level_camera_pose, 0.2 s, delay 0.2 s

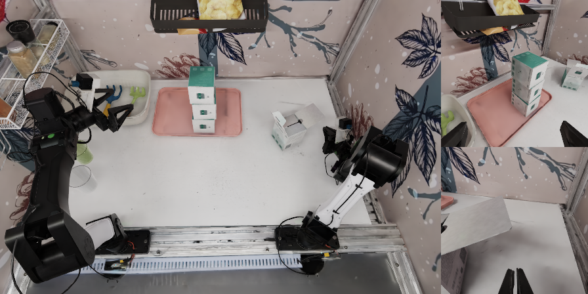R 411 786 564, -24 21 95, 97 -1 24, 2. L -289 548 496, 66 19 73, 74 -2 -67, 88. Camera 867, 0 85 53, 100 -1 0
R603696391476521595597499524002 L428637374566519573574498433088

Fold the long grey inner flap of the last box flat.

R598699399472523593596502528003 L428637374566519573574498433089
